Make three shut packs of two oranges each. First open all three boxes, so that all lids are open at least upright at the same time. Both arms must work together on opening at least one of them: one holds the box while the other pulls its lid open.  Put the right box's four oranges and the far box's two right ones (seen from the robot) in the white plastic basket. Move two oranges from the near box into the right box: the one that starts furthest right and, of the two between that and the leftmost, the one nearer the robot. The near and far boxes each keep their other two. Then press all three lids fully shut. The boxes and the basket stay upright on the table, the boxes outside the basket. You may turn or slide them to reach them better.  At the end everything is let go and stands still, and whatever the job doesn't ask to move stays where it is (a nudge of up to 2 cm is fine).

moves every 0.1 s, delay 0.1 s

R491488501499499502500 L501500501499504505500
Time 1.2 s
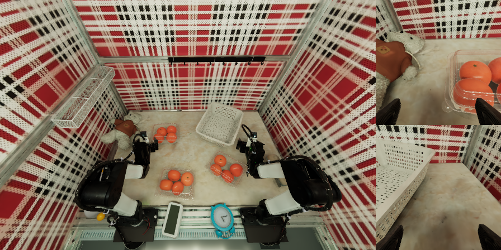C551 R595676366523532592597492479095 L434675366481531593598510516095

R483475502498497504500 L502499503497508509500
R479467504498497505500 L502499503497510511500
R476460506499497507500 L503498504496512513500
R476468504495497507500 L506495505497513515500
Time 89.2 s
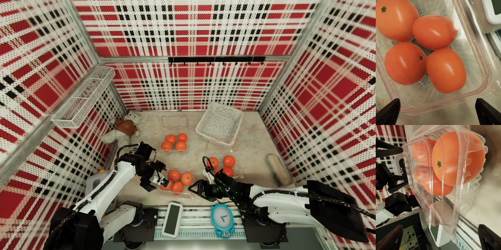C551 R506680290414551508550586493095 L464682304537593498452518414095

R483499502 L505500499
R478492505 L507499498
R474487508502501503500 L511499497
R473488508502502503500 L514498496
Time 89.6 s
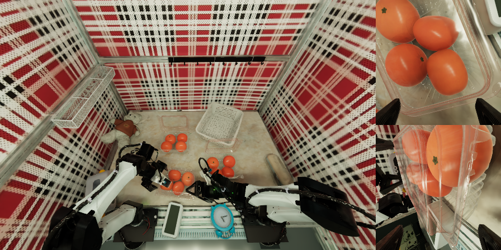C551 R503683289415553506552585493095 L465683305537593499451519415095

R478491507502502503500 L513498496
R478488507503501504500 L515498495497498498500
R480483508503501506500 L514493495491498499500
R480480507504500507500 L513488495485498500500
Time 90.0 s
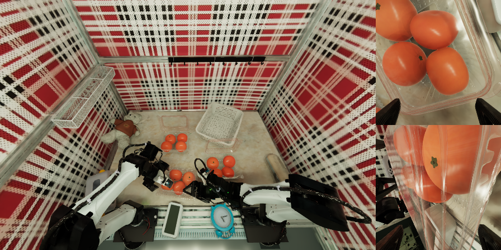C551 R500686289418557506556582491095 L466683305530595502449518416095

R481478507504500508500 L513486495483498500500
R482477507504500508500 L513488494483497499500
R482477507504500508500 L512492492483496499500
R482478507504500508500 L513493493483496499500
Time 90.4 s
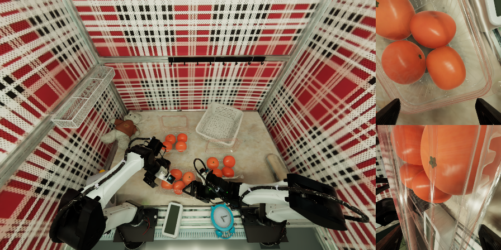C551 R500686290418557506556582490095 L466680306523597491447504415095

R482478507504500508500 L512496493485496498500
R482477507504500508500 L512498493487496497500
R483477507504500508500 L511498493491496496500
R485478507504500508500 L508497494493498497500
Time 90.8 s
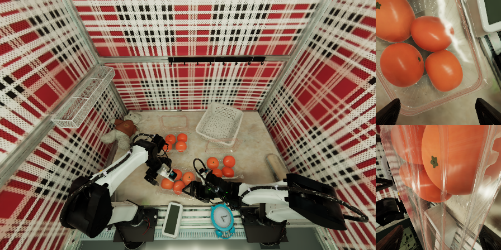C551 R499686289418557505556582491095 L468680307521596481450494414095

R489481508504501507500 L504490492494499497500
R494485507504501506500 L502483492494500498500
R501490505503501504500 L499483492495500498500
R510500501 L497483495497500497500
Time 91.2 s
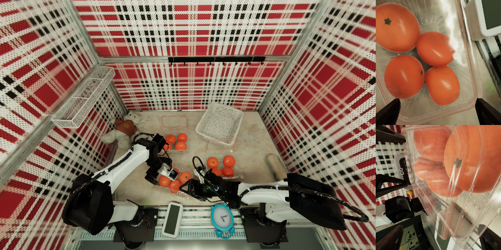C551 R495679291413550507549587494095 L468679306521595478451491413095

R521506498500500497500 L489486498498500496500
R531509496500500496500 L481486500499501496500
R540514495499500495500 L478483499506501493500
R545518493498499493500 L479480496513503489500
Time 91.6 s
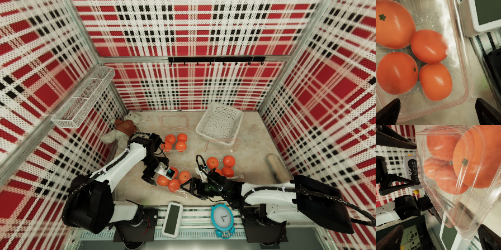C551 R497675292411545509545589495095 L463677306522595477454489412095

R536514492497499492500 L488479484519500487500
R527511490497498491500 L497480474520497486500
R519511487500498491500 L505482469520495485500
R517513486503498491500 L507483471521492483500
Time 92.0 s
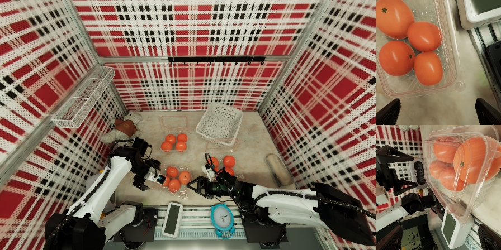C551 R504671292410542512542591496095 L457673301530595496457509410095

R515513486508499493500 L515488474520490483500
R514517489506500492500 L516491483513493487500
R515523493503501491500 L515492492506497490500
R515526498501501491500 L509493501500497493500
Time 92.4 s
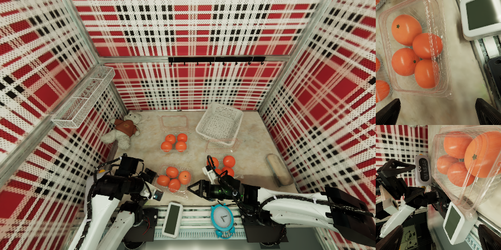C551 R504667289409539513540592503095 L459671292540590518466533412095

R515526497500501491500 L507494503500498494500
R514525496499500491500 L506494503501499495500
R513523496499500491500 L506494503502500495500
R512520496499499492500 L505494502502500496500
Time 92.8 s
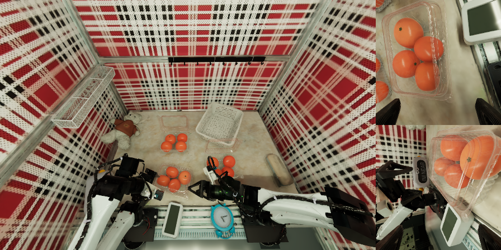C551 R505669289410541515542591504095 L460671292542589518468532411095

R509515497499499494500 L503495502502500497500
R505510498499500497500 L502496501
R502505499 L501497501
L500497501
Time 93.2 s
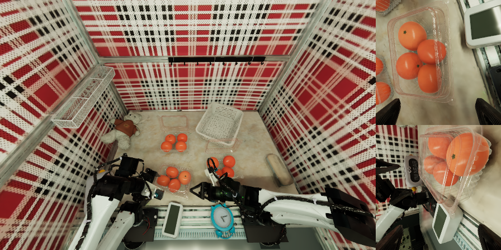C551 R508674288412546514547588504095 L461670293544588518470534411095

L500498501
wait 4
R495493500498499499500 L500490513499504504500
R491487501496498499500 L501482525497508508500
R489485501495498499500 L500483527496508509500
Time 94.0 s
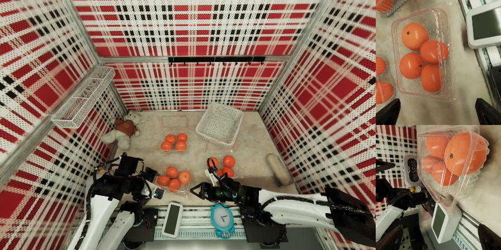C551 R508674288413547514548588503095 L462666296544588518468534412095

R487480501494498500500 L496496528495509513500
R488483500493498498500 L490506526496508514500
R490485501493498498500 L489507524497508514500
R491487501494498498500 L487509521498507512500
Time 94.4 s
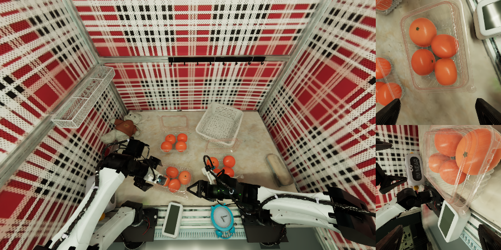C551 R503668288413548510548588501095 L462664306536593508458524413095

R494490500495498498500 L486512516498506510500
R495492500495498498500 L486511512499505508500
R495491501496499499500 L486510510499504507500
R495491501496499500500 L488509508499504507500
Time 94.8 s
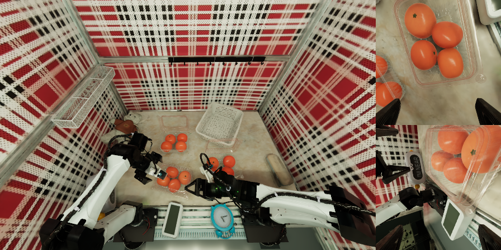C551 R502666288414550508550587499095 L460667310531595505453520414095

R495491501496499500500 L489508507499503506500
R495490501497499500500 L490507507499503506500
R495490502497500500500 L489508506499502506500
R495489502 L490508506498502505500
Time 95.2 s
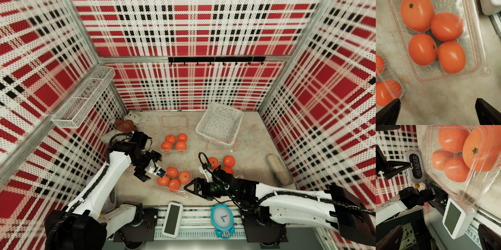C551 R502666288414551506551586498095 L458669313528596504450519415095

R496492502 L491507504498502505500
R496493501 L493505502498502504500
R497493501 L494503500499501504500
R497493501 L494503499499501503500
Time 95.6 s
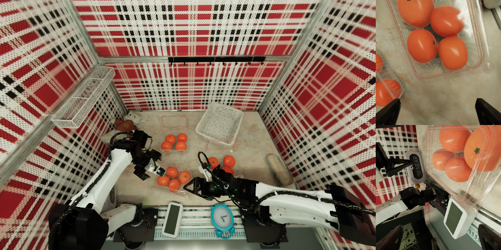C551 R501665288414551506551586497095 L457670314527596504449517416095

R496492502 L494503499499501503500
R496492502 L495503498499501503500
R497493501 L496503498498500503500
R499496501 L497503498
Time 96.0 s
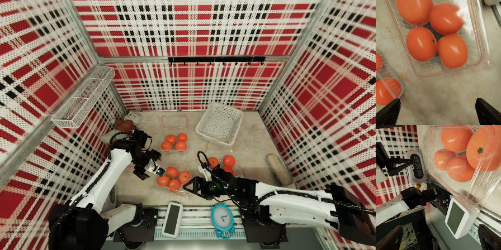C551 R500664288414551506551586497095 L456670314526597504448517416095

L498502498
L499501498
L500500497
L500500498
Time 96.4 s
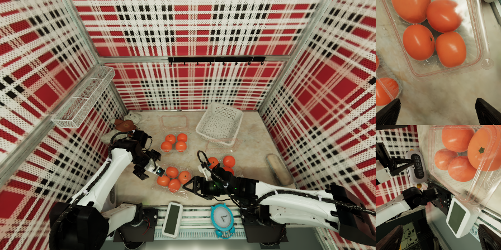C551 R500663289414551505551586496095 L455671314524597503448515416095

hold
hold
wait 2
R500513500 L503510499
R500523500 L504519498500500499500
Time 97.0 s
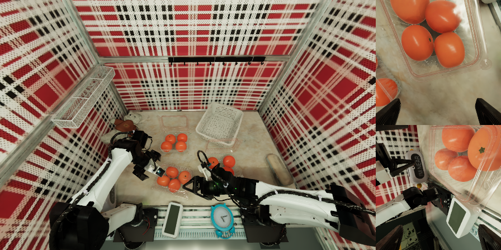C551 R500663289414551505551586496095 L455671314524597502448515416095

R500531500 L505526497
R502530499500499500500 L505524497
R500521500 L507518501
R498514501502499504500 L507513503502499498500
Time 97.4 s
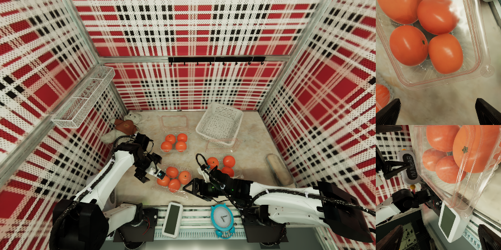C551 R500672289415553504553585495095 L456677312524597501448513416095

R499513500502499503500 L506512502
R500514499 L505511500
R501512499 L505511499
R501512499 L506511498
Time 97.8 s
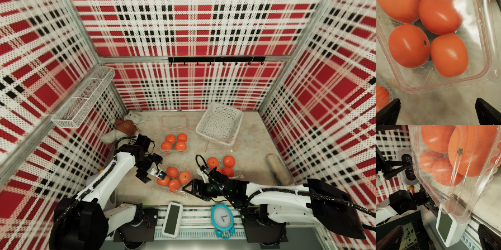C551 R499675289414551504551586495095 L456679313524597502448515416095

R502513498 L506511498
R502514498 L505511498
R503512498 L504509499
R503508498 L504507499
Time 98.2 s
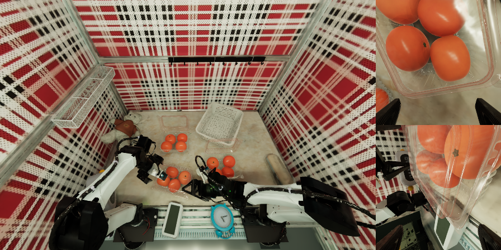C551 R499678289414551504551586496095 L457681313524597503448515416095

R503506498 L504506498
R504506497 L503506497
R504507497 L503506497
R505508497 L503504498
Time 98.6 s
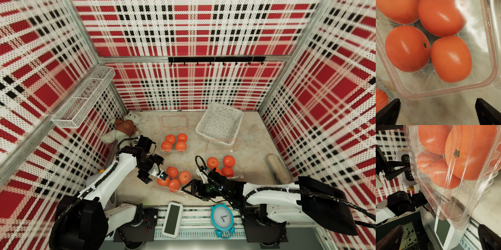C551 R499678289413550505550587496095 L457682313524597502449515415095

R504507498 L502502499
R502503498
hold
hold
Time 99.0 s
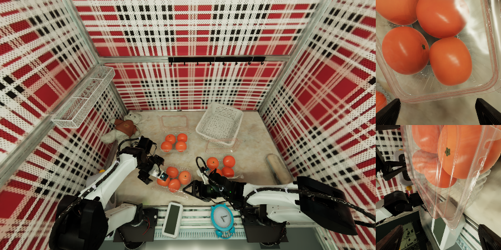C551 R500679289414551504550586496095 L458682313525597503449515416095

hold
hold
L500496499504500497500
L499492498509500495500
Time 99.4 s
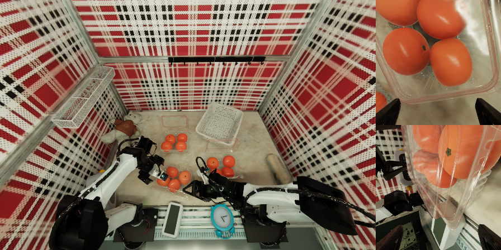C551 R500679289414550505550586496095 L458682313525597503449516416095

L502493497506504496500
L505494499503509499500
R494500502 L506501501498508502500
R489500503 L505503502495506504500
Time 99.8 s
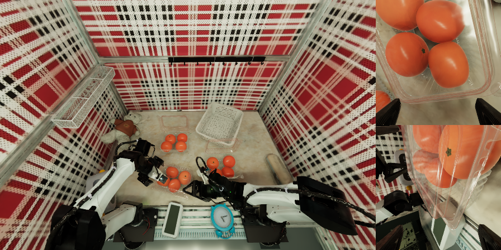C551 R500679289414550504550586496095 L459682311528596505447520417095

R483499505 L506498503498503504500
R477493506 L505497501499502503500
R473489506501500503500 L508497498499501503500
R472489506501500503500 L511497497
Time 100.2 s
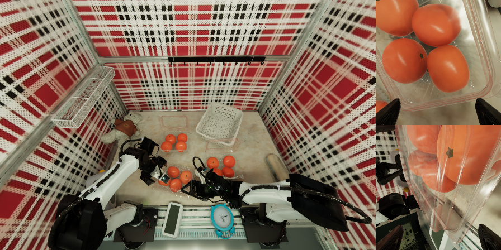C551 R497681290415552504552585496095 L462683311528596501443517420095

R477492505 L511497498
R477489506501501504500 L513497496
R478477506502501506500 L512490495501498495500
R479467506502501507500 L511484495504497491500
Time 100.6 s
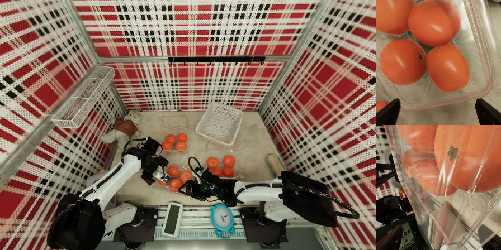C551 R494684290417556502556583495095 L462682312521598503441515421095

R489467510503500508500 L524484497501499487500
R500467514503499510500 L536488499497501485500
R509468516503498511500 L547492502493502483500
R513469518504497511500 L554490505492503480500
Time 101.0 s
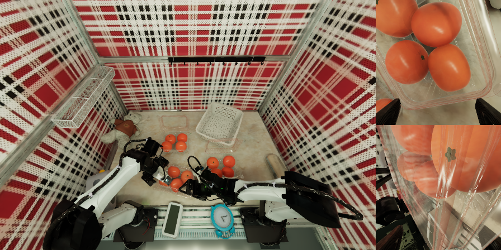C551 R498684292419559502559580492095 L466682310524597502441516421095

R502470511505496512500 L546489507494501482500
R491472505506495512500 L536489507496500485500
R484477502506495513500 L528489506491499492500
R483482501506495513500 L526488505485499497500
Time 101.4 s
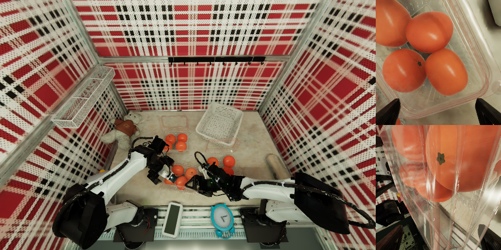C551 R503684295420560503559580491095 L471682311527596497441514421095

R482481501505496513500 L525488505483498498500
R480478501505495513500 L523490502485497498500
R481477501505495512500 L522493498486496497500
R481478500505495511500 L521495497485495498500
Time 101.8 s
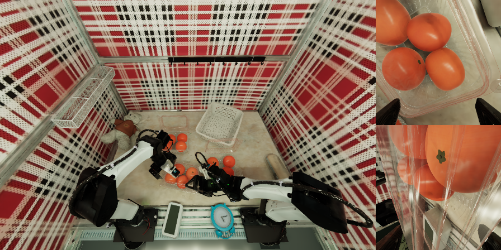C551 R504685295419559503558581492095 L472680314520597486438501421095

R481478500505496511500 L521497496486494497500
R482478500505496511500 L520499496487494497500
R482478500505496511500 L520499495490493495500
R483478500505496510500 L518498496493495495500
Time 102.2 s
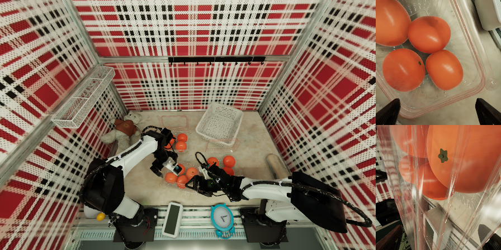C551 R502684294417556501556583494095 L475679315519595476441492420095

R490482503504498508500 L506490497496497498500
R496488504503500505500 L499484498497499499500
R503493502 L495484500
R510498501 L492487500
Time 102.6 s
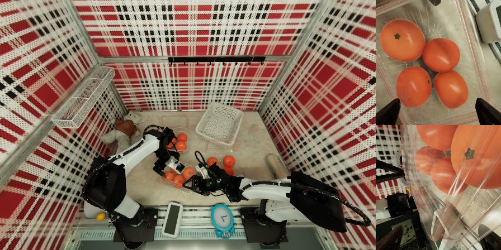C551 R499679295413549501549587499095 L477677315522594475442492419095

R521501498 L481490501
R530505495498501497500 L473491503
R539510493497501495500 L471487502505502496500
R542514491496501494500 L472484499512503492500
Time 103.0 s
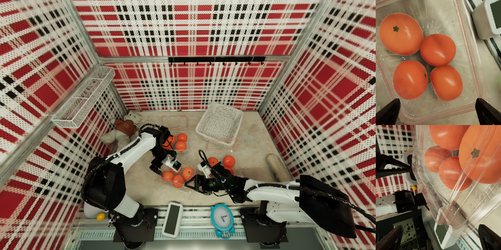C551 R502675295411545503545589502095 L472676316523594474444491417095

R533514491495501492500 L480483487517500491500
R524512491494500491500 L489484480519496491500
R516509492493500491500 L497486477520493491500
R514507493493501491500 L499487479519491491500
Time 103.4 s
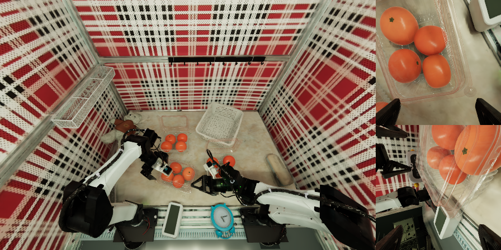C551 R509673293410544503544590503095 L465672310531594489447508415095

R511503494497503495500 L501489481519489491500
R509501495500504498500 L502490483518487492500
R509502495502506499500 L510495485518486492500
R510506494502508500500 L517499487517486491500
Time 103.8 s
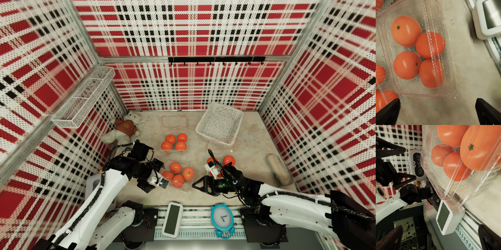C551 R510670292409542503542591505095 L465670302539591512457529414095

R510507496502509500500 L522503491518484492500
R509506499502510501500 L520503497517482492500
R507506502501509500500 L514499506514481494500
R507508503500508499500 L510498516513479494500
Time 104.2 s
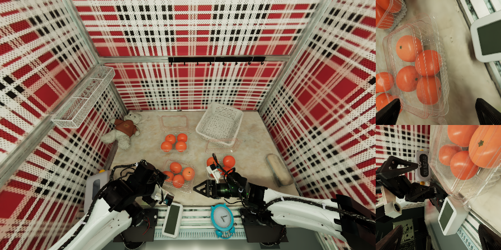C551 R510667289407536509537592510095 L472673292545585526462545419095

R507509504499508498500 L509497521512480494500
R508511502498507498500 L510498519512484494500
R508511501498506498500 L510495517511486494500
R508512502498506497500 L510493517511488493500
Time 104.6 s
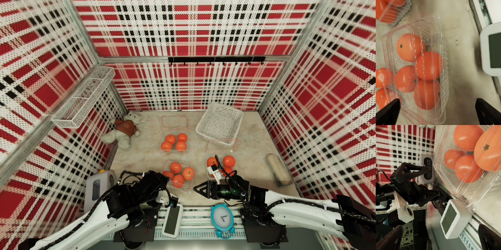C551 R510666289406533513534593512095 L475676292543583535471550418095

R508512502498506497500 L510492516511489493500
R508512502497505497500 L509493515511490493500
R508513502497505497500 L510492513510491493500
R508513502497505496500 L509490513509492493500
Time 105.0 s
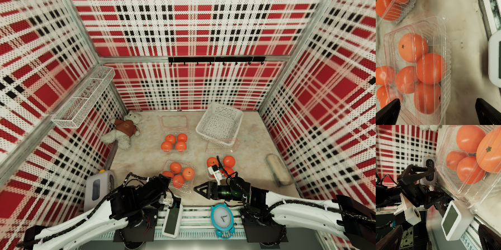C551 R510665289406530515532594514095 L477678292542581541475554419095

R508514501496505496500 L508488513508493494500
R507513501497504496500 L506488513507494494500
R506513501496503495500 L505489512507495495500
R506512501497503496500 L504490511506496496500
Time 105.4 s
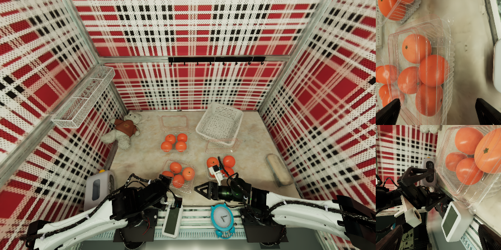C551 R511665289406530517533594513095 L478678293543579544479556420095

R505511500497502496500 L504490510506496496500
R504509500498501497500 L504491508505497496500
R502507499498500497500 L503493505503498497500
R501504499 L502495503
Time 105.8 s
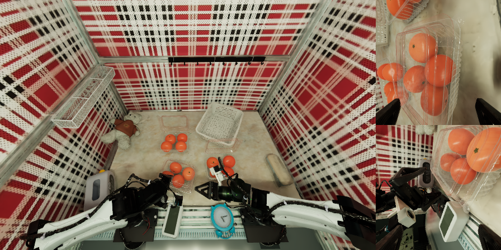C551 R512668289407533518535593510095 L479677295543576549483560422095

L501497501
hold
hold
R499498500
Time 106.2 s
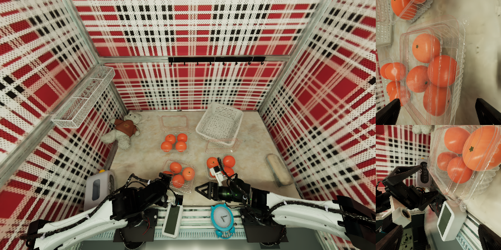C551 R512669289408535518537593509095 L479676296544575550484561422095

R499498500
R499498500
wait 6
R499498501
hold
hold
hold
hold
hold
R497499501501501501500 L496502505500501501500
R495499502 L493503509500503501500
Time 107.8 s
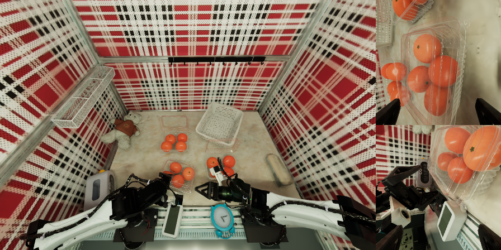C551 R512669289408535518537593509095 L479676296544575550484561422095

R493498503501502501500 L491504512500505501500
R492494503501503502500 L493505511500508501500
R491491504502504503500 L496507508500511502500
R491492505501505503500 L498508507500513501500
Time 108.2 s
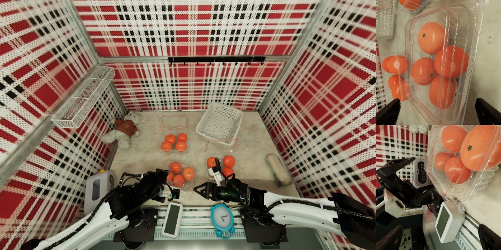C551 R511670289409537518539592509095 L475675301542575551486561422095

R491493506501505503500 L504508508500512501500
R491494506501505503500 L508508510500511501500
R491493506501505503500 L512508510499510501500
R491493505501505504500 L512505511500508500500
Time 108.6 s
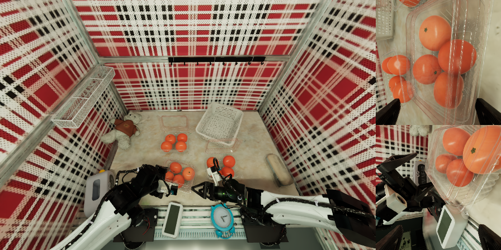C551 R508670290410537521540591508095 L473676305543576548481560422095

R491492505501505504500 L510496511502505498500
R492493505501505504500 L510488510503504497500
R490493506500504503500 L509476512503504497500
R489494507500503503500 L509469513502503498500
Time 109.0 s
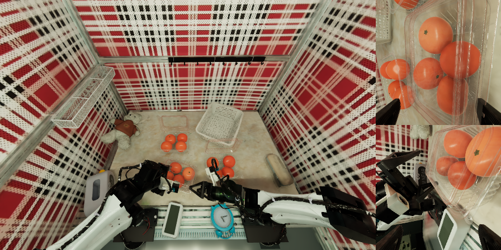C551 R506670291410537524540592508095 L475676308545577546479559422095

R484496509500502503500 L507471512501503499500
R480498510501502503500 L506477508499503500500
R482502511501502504500 L503487505497503501500
R485504509501502504500 L502491504497503502500
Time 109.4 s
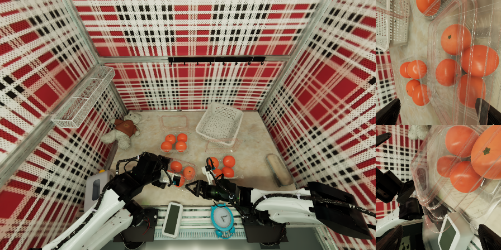C551 R500672293411538524541591507095 L478664314547574549480563425095

R492506508501502505500 L502494503497503502500
R495507507501502505500 L502494502498503501500
R499506506501501503500 L504486509498502501500
R503506503 L507478517
